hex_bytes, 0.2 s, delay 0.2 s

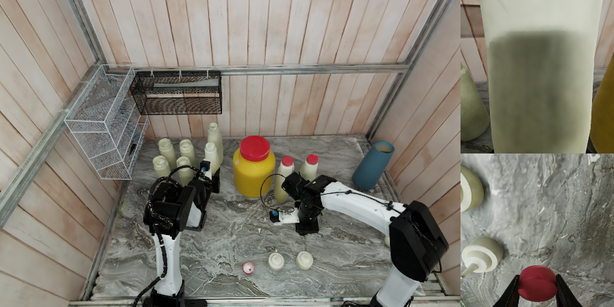R 221 836 383, 0 100 0, 6 0 100, 37. L -96 815 628, 24 9 97, 97 0 -24, 45. Camera 911, -2 75 66, 100 3 0

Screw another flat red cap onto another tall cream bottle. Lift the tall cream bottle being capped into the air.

800800800800800800FFF8008008008007EB800FFF
